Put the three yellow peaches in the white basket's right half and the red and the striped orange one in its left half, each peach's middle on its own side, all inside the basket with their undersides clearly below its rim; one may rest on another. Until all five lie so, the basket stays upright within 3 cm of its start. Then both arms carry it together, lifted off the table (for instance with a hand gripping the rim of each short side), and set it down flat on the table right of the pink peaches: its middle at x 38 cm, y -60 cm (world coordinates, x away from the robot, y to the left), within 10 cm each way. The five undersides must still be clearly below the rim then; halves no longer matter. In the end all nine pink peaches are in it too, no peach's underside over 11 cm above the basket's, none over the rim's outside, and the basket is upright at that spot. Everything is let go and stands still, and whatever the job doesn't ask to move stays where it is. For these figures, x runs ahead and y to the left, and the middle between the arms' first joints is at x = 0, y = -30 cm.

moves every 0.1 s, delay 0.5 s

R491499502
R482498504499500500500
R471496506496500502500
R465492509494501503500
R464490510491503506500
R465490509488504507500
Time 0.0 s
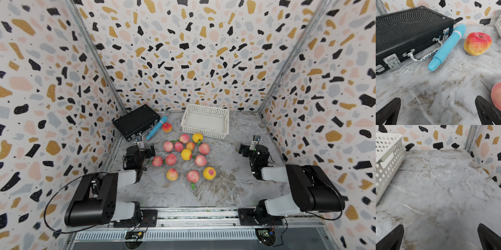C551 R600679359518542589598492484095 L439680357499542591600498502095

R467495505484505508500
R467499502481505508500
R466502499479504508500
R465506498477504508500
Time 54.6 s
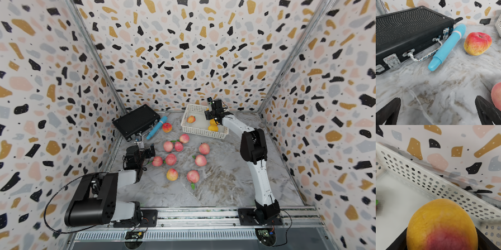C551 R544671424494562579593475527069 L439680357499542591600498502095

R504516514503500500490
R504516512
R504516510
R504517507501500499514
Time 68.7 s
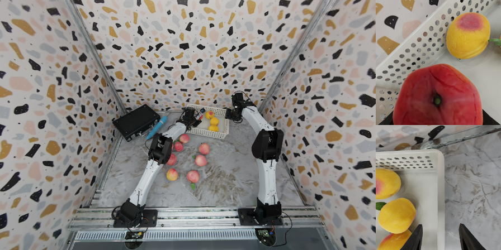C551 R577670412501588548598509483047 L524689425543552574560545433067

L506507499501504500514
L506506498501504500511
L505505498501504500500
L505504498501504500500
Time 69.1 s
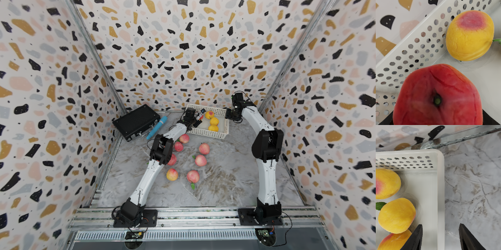C551 R577670412501588548598509483047 L525691427544550574560546434067

L505504498501504499500
L506498496501504499500
L507492495501504499500
L507492495501504500500
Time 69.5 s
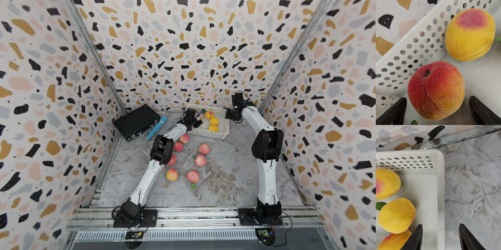C551 R577670412501588548598509483047 L525691427544550575560546434079

L506492495501504500500
L506493495501503500500
L505493496501503500500
L504493496501503500500
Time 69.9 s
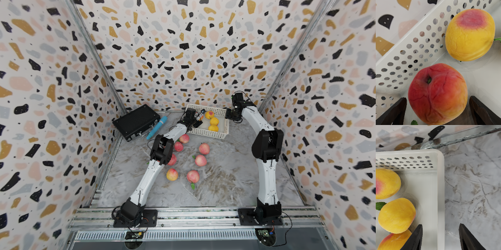C551 R577670412501588548598509483047 L525691427544550575560546434079

L503493497501503499500
L503493497501503499500
L503493497501503499500
L503492497501503500500
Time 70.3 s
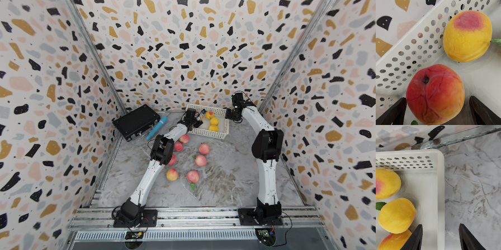C551 R577670412501588548598509483047 L526691427544550574559546434079

L503492497501503500500
L503492497501503500500
L503492497
L503492497
L503492497
L503492497
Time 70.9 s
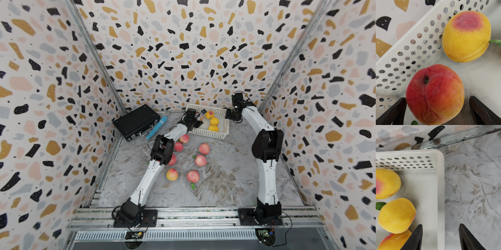C551 R577670412501588548598509483047 L526692427544550574559546434079

L503492497
L503492497
L502493498
L501493500
L501493501
L501493501
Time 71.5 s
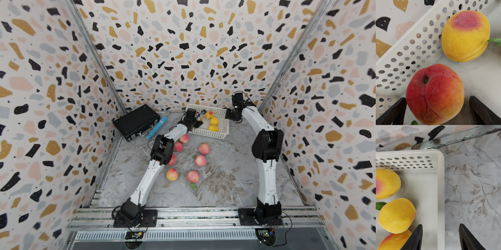C551 R577670412501588548598509483047 L526692426545550574558546433079

L501493501
L501493501
L501493501
L501493501
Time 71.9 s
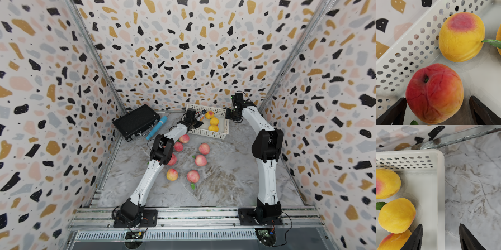C551 R577670412501588548598509483047 L527691425546550573557546432079

L501478500
L500463499
L500463499
L498451497501498497500
L496444494500495495500
L494446492499494495500
L488453490494489493495
L482464490490484491495
L473478490485480490488
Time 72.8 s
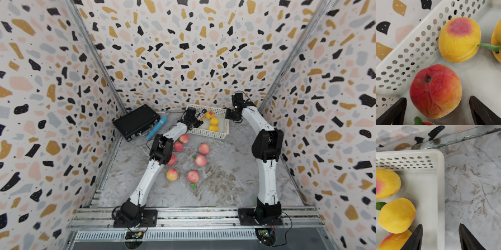C551 R577670412501588548598509483047 L527688424546552572557545431079

L468486489483478490490
L462492490483477490484
L459494490483477489489
L456498492484476489487
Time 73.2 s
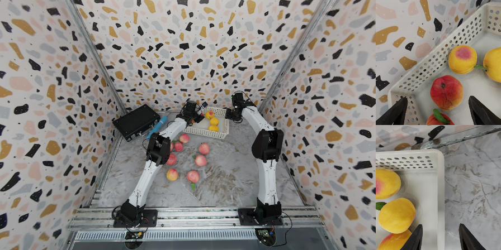C551 R577670412501588548598509483047 L526670421547550573561541433076

L451501495485475489492
L450506497485475489495
L451510497485475489500
L464507499490481492500
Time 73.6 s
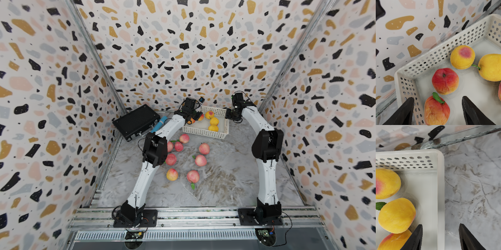C551 R577670412501588548598509483047 L522664417541556572573527437060

L468508499491483493500
L472506499493485494500
L472506499493486494500
L474503501495487496500
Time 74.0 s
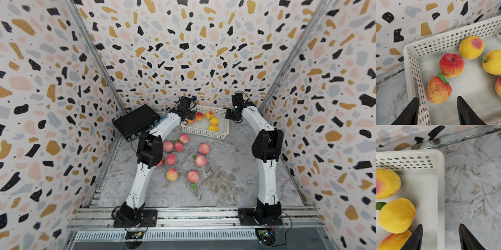C551 R577670412501588548598509483047 L511664414533564569587507451047

L477502503497489497500
L481503503498492498500
L483504503499493498500
L483503504500494499500
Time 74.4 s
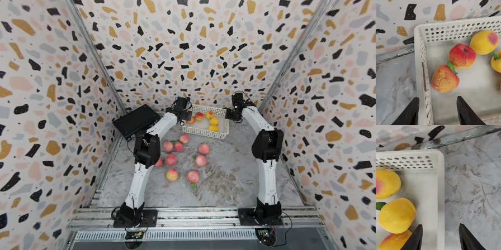C551 R577670412501588548598509483047 L504668413529570566593497463047

L483501506501494499500
L484498508502494498500
L486494509503494498500
L488492509503495498500
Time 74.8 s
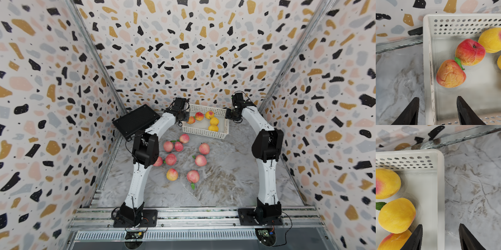C551 R577670412501588548598509483047 L500670412527572564595493469047

L490491508503495498500
L491490508503496499500
L491490508504496499500
L491491508504496499500
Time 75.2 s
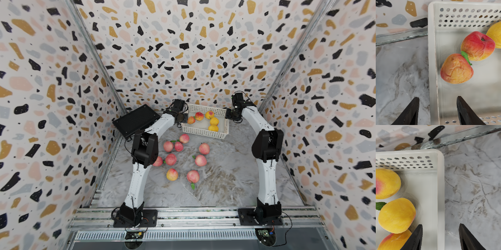C551 R577670412501588548598509483047 L498675411525574562596492472047

L491491508503496499500
L491490508503496499500
L491490508503496499500
L491490508503496499500
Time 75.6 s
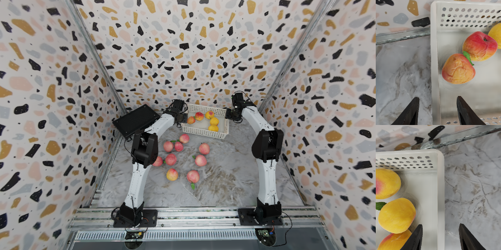C551 R577670412501588548598509483047 L497675411525574562596491472047

L491490508503496499500
L491490508503496499500
L491490508503496499500
L492491507503496499500
L494491506503497499500
L498491505503498500500
L499492504
L499493503
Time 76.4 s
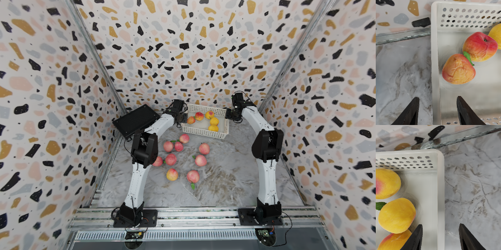C551 R577670412501588548598509483047 L497675412525574563596491473047

L500493503
L500493503
L500493503
L500493503
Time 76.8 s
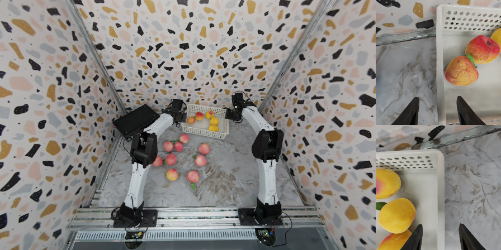C551 R577670412501588548598509483047 L495674412524573563596490475047

L500493503
L500493503
L501494502
L501497501
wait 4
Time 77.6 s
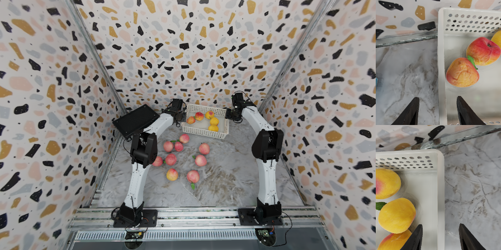C551 R577670412501588548598509483047 L495673413523573565597491476047

R499507501 L502506501
R499514502 L503513502
R498526504 L504525504
R498533505 L505535505
R498529506 L504541503
R497528507 L503549501495501501500
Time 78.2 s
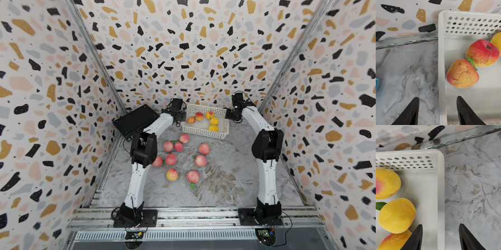C551 R577670412501588548598509483047 L495672413523572565597491476047

R497528506 L501557500493500502500
R497532505 L501561498492501502500
R498530503 L502556497492501502500
R498529502 L501552495493501502500
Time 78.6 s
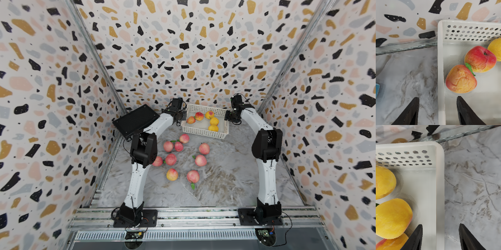C551 R576675412501588548598509483047 L495670416524568569597491476047

R498528501 L502548496493501502500
R498527500 L501546495493501502500
R498520499 L501537495493501502500
R498513499 L500530495493501502500
